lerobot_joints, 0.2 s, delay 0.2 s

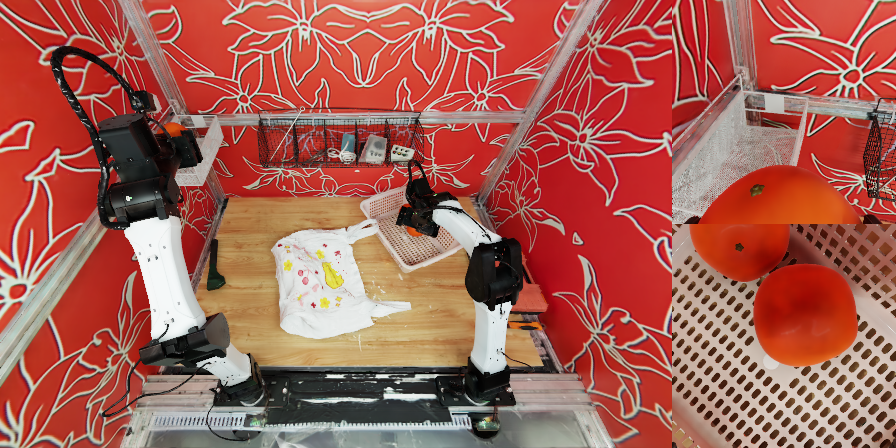R joints 15 121 105 -53 11 35, 490 -210 122, 42 -8 -91, -37 -92 -8, 92. L joints 18 92 129 -46 4 2, 404 428 540, 96 24 -16, 24 -97 -1, 67. Camera -126 68 875, 64 1 -77, 0 -100 -1
{"right_j1.pos": 14.8, "right_j2.pos": 121.2, "right_j3.pos": 105.5, "right_j4.pos": -52.6, "right_j5.pos": 10.9, "right_j6.pos": 35.3, "right_grip.pos": 100, "left_j1.pos": 18.4, "left_j2.pos": 91.5, "left_j3.pos": 128.6, "left_j4.pos": -46.5, "left_j5.pos": 4.2, "left_j6.pos": 2.5, "left_grip.pos": 73}

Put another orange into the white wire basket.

{"right_j1.pos": 13.6, "right_j2.pos": 121.6, "right_j3.pos": 107.3, "right_j4.pos": -51.6, "right_j5.pos": 14.0, "right_j6.pos": 35.2, "right_grip.pos": 100, "left_j1.pos": 20.2, "left_j2.pos": 95.4, "left_j3.pos": 131.8, "left_j4.pos": -51.6, "left_j5.pos": 0.6, "left_j6.pos": 1.1, "left_grip.pos": 51}
